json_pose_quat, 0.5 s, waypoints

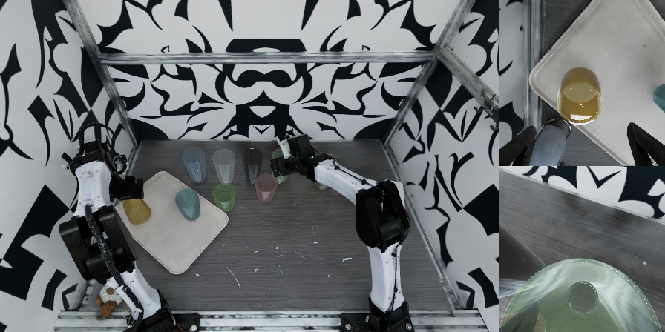R 532 -68 109, 64 29 -71, 41 -91 -1, 81. L 357 464 144, 23 4 -97, 13 -99 -1, 89. Camera -118 66 894, 63 -1 -78, 0 -100 0
{"right": {"position": [0.532, -0.068, 0.109], "rotation": [0.081, -0.905, -0.192, -0.371], "gripper": 0.081}, "left": {"position": [0.357, 0.464, 0.144], "rotation": [0.010, -0.991, -0.067, -0.115], "gripper": 0.089}}

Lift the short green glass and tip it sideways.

{"right": {"position": [0.525, -0.071, 0.112], "rotation": [0.083, -0.908, -0.191, -0.363], "gripper": 0.090}, "left": {"gripper": 0.090}}
